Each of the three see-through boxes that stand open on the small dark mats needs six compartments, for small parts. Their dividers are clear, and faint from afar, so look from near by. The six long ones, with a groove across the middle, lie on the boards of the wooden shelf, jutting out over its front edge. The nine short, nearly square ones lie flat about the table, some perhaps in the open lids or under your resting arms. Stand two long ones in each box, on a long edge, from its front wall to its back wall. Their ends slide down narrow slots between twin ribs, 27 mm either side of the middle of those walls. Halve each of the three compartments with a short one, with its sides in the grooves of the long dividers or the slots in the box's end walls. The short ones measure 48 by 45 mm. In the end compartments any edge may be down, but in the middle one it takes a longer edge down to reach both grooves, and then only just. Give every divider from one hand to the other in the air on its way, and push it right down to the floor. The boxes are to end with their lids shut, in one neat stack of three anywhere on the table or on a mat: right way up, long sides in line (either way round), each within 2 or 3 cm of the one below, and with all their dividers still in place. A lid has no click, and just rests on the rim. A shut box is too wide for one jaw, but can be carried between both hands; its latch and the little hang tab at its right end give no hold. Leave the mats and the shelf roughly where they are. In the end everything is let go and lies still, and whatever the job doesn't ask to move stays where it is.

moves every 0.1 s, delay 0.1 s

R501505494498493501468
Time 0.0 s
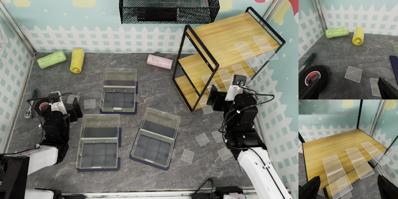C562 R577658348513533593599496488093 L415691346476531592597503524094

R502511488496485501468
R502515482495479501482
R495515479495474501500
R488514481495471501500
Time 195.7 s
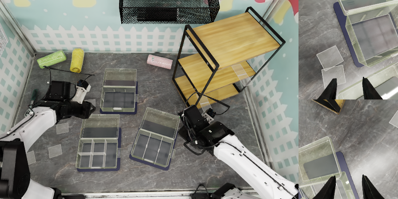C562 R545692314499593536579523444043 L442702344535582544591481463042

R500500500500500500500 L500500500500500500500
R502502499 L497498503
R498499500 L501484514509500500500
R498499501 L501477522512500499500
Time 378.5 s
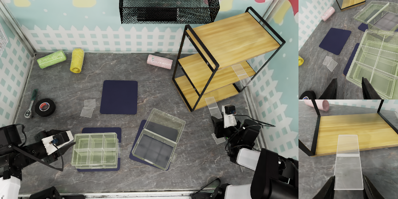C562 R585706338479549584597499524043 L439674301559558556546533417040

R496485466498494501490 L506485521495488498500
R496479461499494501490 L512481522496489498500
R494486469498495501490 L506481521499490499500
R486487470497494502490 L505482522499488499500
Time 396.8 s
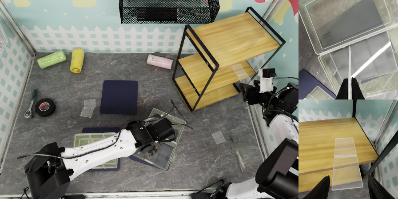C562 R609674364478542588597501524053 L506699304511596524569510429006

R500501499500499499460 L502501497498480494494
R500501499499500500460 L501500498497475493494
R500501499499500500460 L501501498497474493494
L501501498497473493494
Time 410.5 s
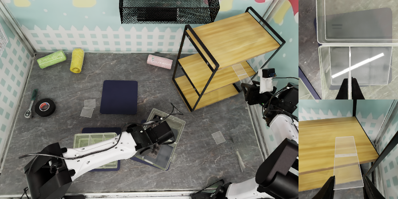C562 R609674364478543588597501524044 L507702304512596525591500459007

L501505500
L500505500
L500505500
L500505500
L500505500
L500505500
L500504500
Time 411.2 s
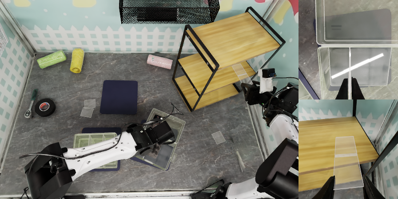C562 R609674364478543588597501524044 L507702304512596525591499459007

L500502500
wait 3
L500504500
L500508500
L500510500
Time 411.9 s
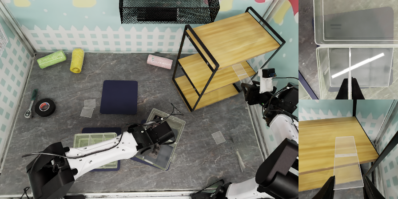C562 R609674364478543588597501524044 L507704304511596525591500459007

L500512500
L500510500
L501510500
L501509500
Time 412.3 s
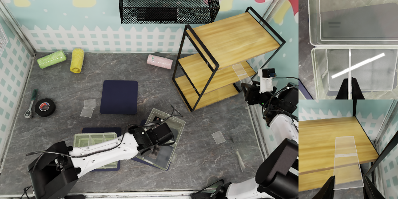C562 R609674364478543588597501524044 L507707304511596524591500459007

L501507500
L500505500
L500502500
hold
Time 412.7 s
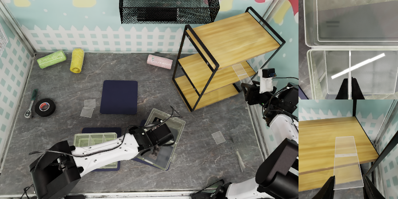C562 R609674364478543588597501524044 L507708304511596525591500459007

hold
R499493490 L500501500500500500534
R499486480 L500500500500500500534
R495486467 L500500500500500500524
R493486458
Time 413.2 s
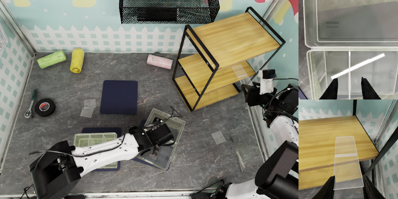C562 R610673359480544588598501522044 L507708304511596525591500459039

R490488455502497500490
R489491469502495500490
R485491470502495501490 L500493499
R481491468502495502490 L500486499
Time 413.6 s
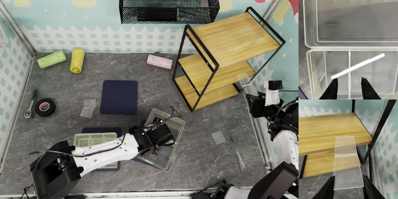C562 R610671348482544588598500520044 L507708304511596525591500459039

R477490459501495503490 L500480499
R482488471502496502490 L501479500
R477488473501496504490 L502468505500498497500
R471492472500496506490 L501459508499497495500
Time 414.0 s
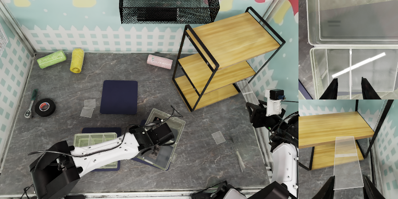C562 R606669337482544588598500520044 L507707303510597524591501459039

R466492465499496508490 L501449510499496493500
R473491475500496506490 L499456510499496493500
R472491475500497507490 L496460513498494491500
R469494473498498509490 L494465515496492490500
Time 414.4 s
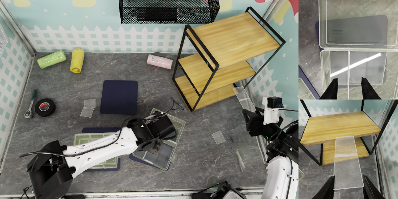C562 R599666329481544588598503520044 L508699306513597522592496462039

R464494467498498510490 L495465520495490487500
R472492475499498509490 L498467516497492489500
R469496478498499512490 L500465516498492487500
R464499479496500515490 L501463515497492486500
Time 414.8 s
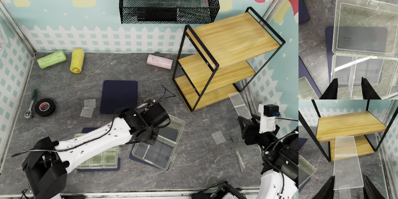C562 R592664320480544588598505520044 L505695311518597519595488471039

R456499476496501516490 L500460520497490484500
R467497483497501512490 L500463517499492487500
R468501488496503514490 L500462516499493487500
R466504492494505516490 L501462515497493486500
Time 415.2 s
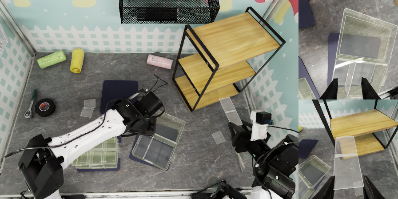C562 R581662313476542588597513520044 L504690317525595517596478481039

R457506491493506518490 L500459520496491484500
R473501493495508514490 L498464517498492487500
R478500495496511514490 L499466515498492487500
R478503498494514515490 L500466513497493487500
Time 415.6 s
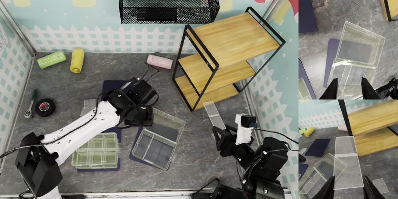C562 R567663310470543585594526521044 L504685322534593516594467491039

R465502496495512517490 L500461518496491485500
R481495500498513513490 L499465517498493487500
R489493504499518514490 L499468516497492487500
R487492505500520515490 L500472514496492488500
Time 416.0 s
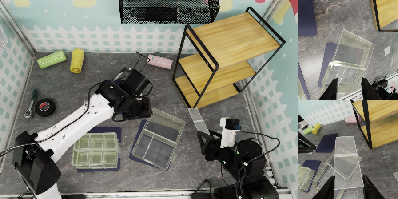C562 R554667306465548581591538518044 L503678327542589516591457500039

R469493502500515516490 L500467519496491486500
R482492505501515514490 L500471517497493488500
R486491508501519515490 L505484513497494490500
R482490507501520517490 L511496509496495491500
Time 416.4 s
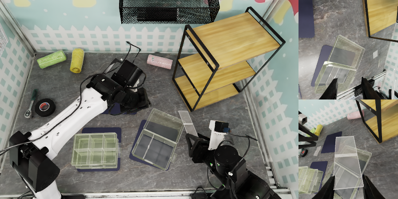C562 R544668304465549580588546511044 L502672332550585517585448509039

R466490502500515518490 L516500511496495491500
R477489505501514516490 L513498511498496492500
R478485508502516518490 L509495509500497493500
R472481509503515521490 L506491506501499495500
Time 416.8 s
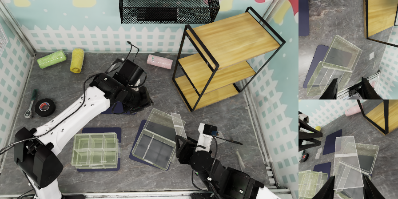C562 R535672303469551580586552501044 L505674334553583515582445516039

R460482507502513523490 L504490505502499496500
R462487519501512523490 L502491504502500497500
R468488531502513524490 L502492504502500497500
R472487537503511523490 L502492504502500497500
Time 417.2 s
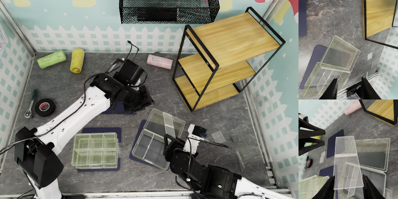C562 R525675305472550582580560491044 L506674334554583515581444517039

R477483528504507521490 L501493504502500497500
R479484524503503518490 L500493503
R482485522503502516490 L500494502
R484490523502502513490 L500496500
